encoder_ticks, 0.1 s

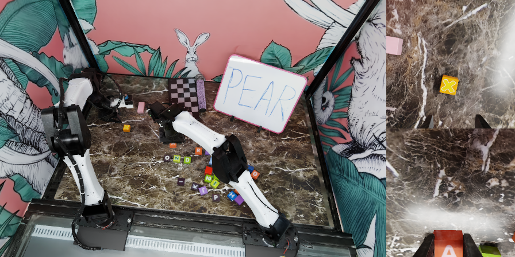R joints 53 145 137 -74 6 43, 332 99 61, 16 5 -99, 16 -99 -3, 28. L joints 15 118 99 -70 20 88, 398 345 109, 8 -33 -94, -97 -26 1, 40. Camera -140 -20 920, 54 4 -84, 10 -100 2
2649,3703,3608,1208,2118,2537,28,2218,3390,3171,1253,2272,3051,40

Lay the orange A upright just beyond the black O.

2676,3755,3681,1195,2161,2664,0,2218,3390,3171,1253,2272,3051,40
